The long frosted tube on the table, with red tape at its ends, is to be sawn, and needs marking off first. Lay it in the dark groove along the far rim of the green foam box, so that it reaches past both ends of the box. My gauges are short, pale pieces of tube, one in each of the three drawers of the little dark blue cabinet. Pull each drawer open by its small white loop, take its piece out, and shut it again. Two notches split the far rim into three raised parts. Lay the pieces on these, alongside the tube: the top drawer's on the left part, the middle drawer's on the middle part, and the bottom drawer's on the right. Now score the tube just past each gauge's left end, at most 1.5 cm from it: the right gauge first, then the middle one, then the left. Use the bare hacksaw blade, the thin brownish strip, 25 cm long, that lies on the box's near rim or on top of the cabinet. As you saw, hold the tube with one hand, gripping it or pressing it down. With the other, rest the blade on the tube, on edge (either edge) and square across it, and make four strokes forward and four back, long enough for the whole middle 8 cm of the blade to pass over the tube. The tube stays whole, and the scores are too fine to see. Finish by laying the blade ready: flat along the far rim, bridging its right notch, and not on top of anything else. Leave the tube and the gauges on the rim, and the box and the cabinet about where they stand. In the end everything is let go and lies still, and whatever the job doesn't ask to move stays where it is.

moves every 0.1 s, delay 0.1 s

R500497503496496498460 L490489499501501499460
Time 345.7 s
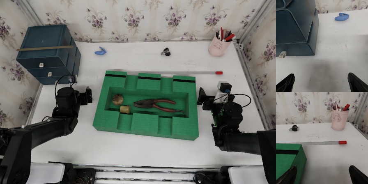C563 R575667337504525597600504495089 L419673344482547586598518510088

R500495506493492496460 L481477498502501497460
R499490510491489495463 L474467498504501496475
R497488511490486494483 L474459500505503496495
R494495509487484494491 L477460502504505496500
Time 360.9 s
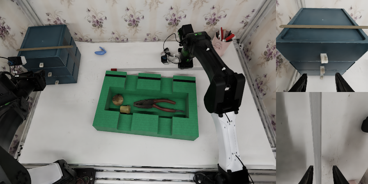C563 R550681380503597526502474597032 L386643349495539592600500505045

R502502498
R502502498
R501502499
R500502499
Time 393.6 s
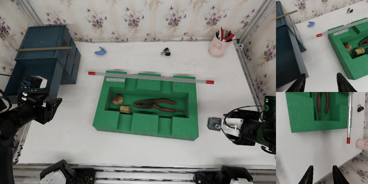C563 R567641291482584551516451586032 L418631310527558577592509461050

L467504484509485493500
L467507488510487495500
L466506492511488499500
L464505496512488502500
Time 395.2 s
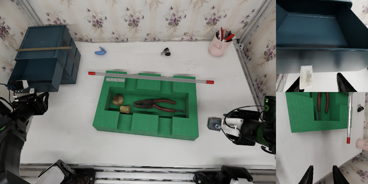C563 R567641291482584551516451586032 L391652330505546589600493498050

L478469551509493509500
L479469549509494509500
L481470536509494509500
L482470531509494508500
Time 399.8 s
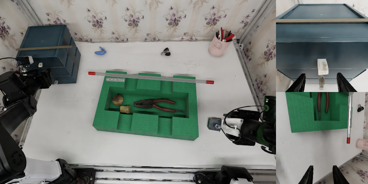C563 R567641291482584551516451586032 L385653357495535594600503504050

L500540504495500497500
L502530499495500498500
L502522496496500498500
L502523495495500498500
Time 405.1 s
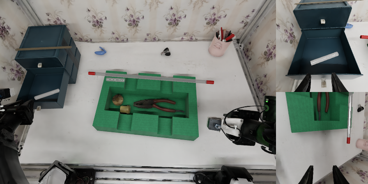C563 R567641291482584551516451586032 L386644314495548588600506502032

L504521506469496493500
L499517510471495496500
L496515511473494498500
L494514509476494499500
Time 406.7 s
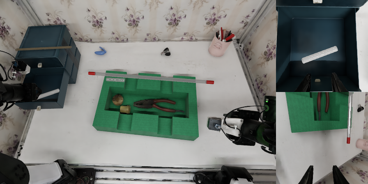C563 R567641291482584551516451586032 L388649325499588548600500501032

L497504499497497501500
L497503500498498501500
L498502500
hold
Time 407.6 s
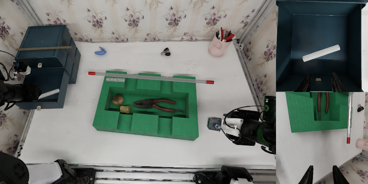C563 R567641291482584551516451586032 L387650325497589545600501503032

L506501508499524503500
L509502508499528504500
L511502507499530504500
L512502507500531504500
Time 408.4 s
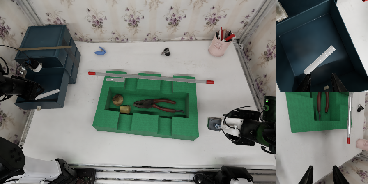C563 R567641291482584551516451586032 L389651331510591541589510456032

L514503505499532503500
L515503504499532502500
L516504503499532502500
L515503503498532501500
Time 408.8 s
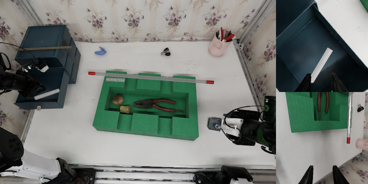C563 R567641291482584551516451586032 L390651333516592536572514432032

L515505503498532501500
L515506503498532501500
L514513499498526500500
L513516497498520499500
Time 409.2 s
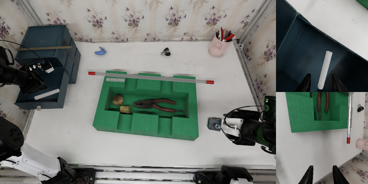C563 R567641291482584551516451586032 L391652336520593531553516416032

L511517495499514498500
L510518495498510497500
L509519496498508497500
L508518497498507497500
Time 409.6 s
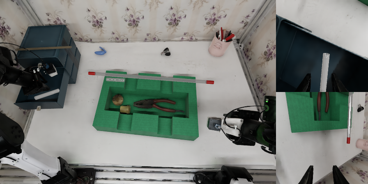C563 R567641291482584551516451586032 L393656336522594527541516410032

L508518498499507497500
L507517497499506497500
L507517497499506497500
L507514497499505497500
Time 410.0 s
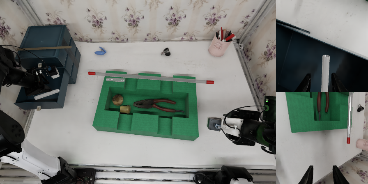C563 R567641291482584551516451586032 L393658337523594526537517409032

L507511497498504496500
L507509497498503496500
L507508496498502496500
L507507496499502496500
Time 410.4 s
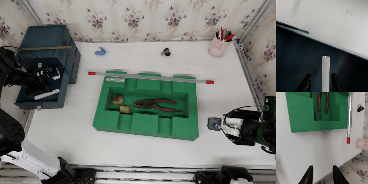C563 R567641291482584551516451586032 L393660337523594526536517408032

L507506496499502496500
L507506496499502496500
L505504498499501497500
L503502498
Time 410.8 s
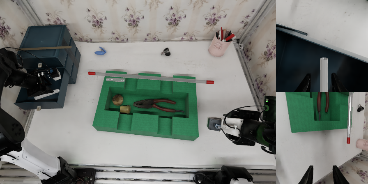C563 R567641291482584551516451586032 L394661336525594525535515408032

L502502499
L501501498
L501501498
L501501498
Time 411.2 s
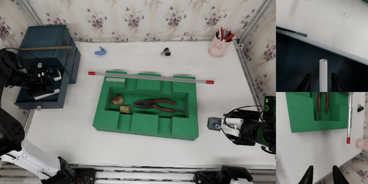C563 R567641291482584551516451586032 L395661336526593525535515407032

hold
L500509500
L499517501
L499521502
L497520505
L496511507503500502500
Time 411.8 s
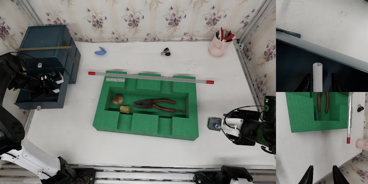C563 R567641291482584551516451586032 L395667334528594521535511407032

L495503508504500503500
L495500507504500503500
L496500506503500502500
L496500505502500502495
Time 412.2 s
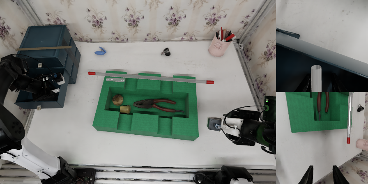C563 R567641291482584551516451586032 L395668335528593522535512407032

L496500504502500503495
L496500504502500502490
L497500502501500502490
L498500501500500502490
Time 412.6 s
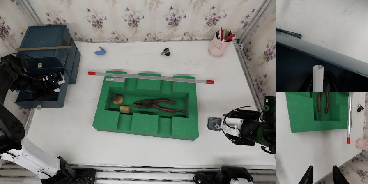C563 R567641291482584551516451586032 L395668336528593524535514407020

L498500500500500501490
L498500499500500501492
L499500499499500500494
L500500499499500500495
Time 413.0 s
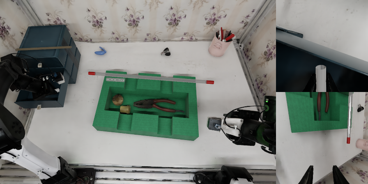C563 R567641291482584551516451586032 L395669337527593525534515407015

L500500499499500500495
L500498499499500500505
L500496499
L500474499
L500452498
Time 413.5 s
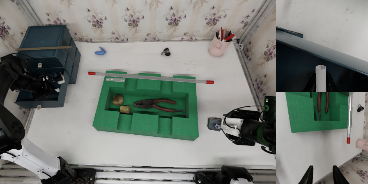C563 R567641291482584551516451586032 L394668336526593524534514407015

L509437500500501500500
L520436497500503499500
L537458492497506498500
L547475490497508497500
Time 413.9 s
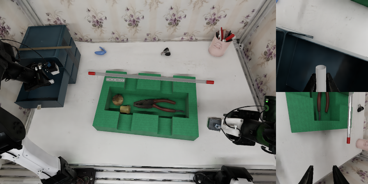C563 R567641291482584551516451586032 L397651340525593526530518406015

L549486490497508498500
L547489493499506498500
L546491495500505499500
L544492497501504499500
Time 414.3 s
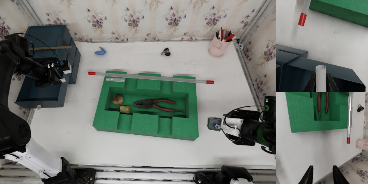C563 R567641291482584551516451586032 L411649338529594520520514403015

L544493501502503499500
L543493503504502499500
L541494504504502499500
L541494505504501499500
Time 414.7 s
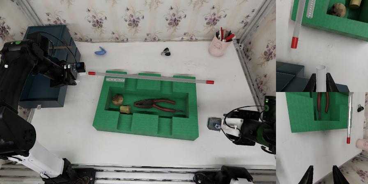C563 R567641291482584551516451586032 L428651337531594515511512401015

L541493507504500499500
L542494507504499499500
L542494506504499499500
L542496506504499499500
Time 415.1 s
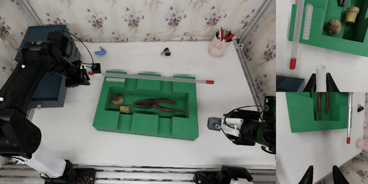C563 R567641291482584551516451586032 L443652337531594514506513401015

L541496507504499499500
L541497508503499499500
L542499509503499499500
L542500511502499498500
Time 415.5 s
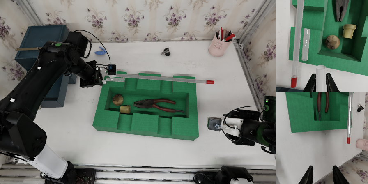C563 R567641291482584551516451586032 L457653337531594514501514401015

L543499513503499498500
L544496514504499498500
L544496514504499498500
L545496514504499498500
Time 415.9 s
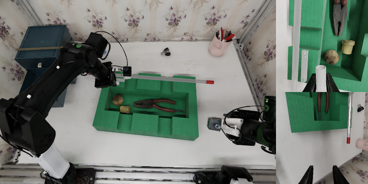C563 R567641291482584551516451586032 L469655337531594512498514401015

L545497514503499497500
L544497513503500497500
L544497513503500497500
L545497512503500498500
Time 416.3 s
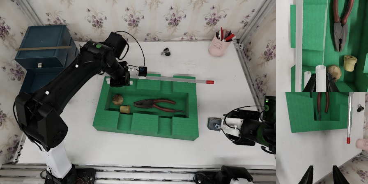C563 R567641291482584551516451586032 L484656339532594512494515401015

L545497512503500498500
L544501511502500498500
L539504509
L533505508500499499500
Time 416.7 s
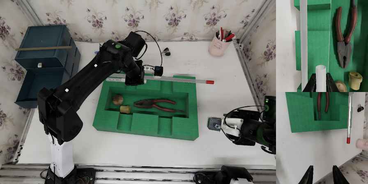C563 R567641291482584551516451586032 L499658341533593513490517402015

L527504507
L516500506
L511501505500498499500
L510502505
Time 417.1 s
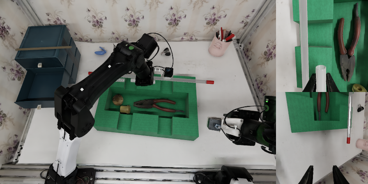C563 R567641291482584551516451586032 L507661341533594512488516402015

L512503507501499498500
L511504506
L511503506
L512500507
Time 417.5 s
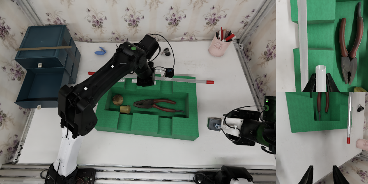C563 R567641291482584551516451586032 L508664342532594511488515402015

L513499509502499497500
L513499509502499497500
L511498508502499497500
L508497505
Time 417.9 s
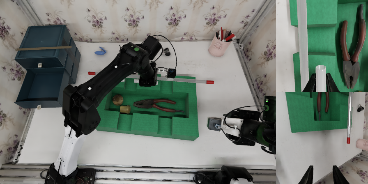C563 R567641291482584551516451586032 L511665343533594511488516402015

L506496505502499498500
L506495505502499498500
L505495505502499498500
L504496505
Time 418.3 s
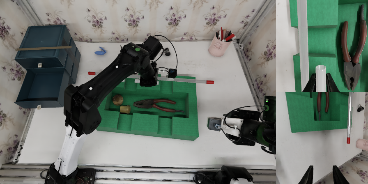C563 R567641291482584551516451586032 L511665343533594511488516402015

L503498503
L502499502
L502500501
L501500501
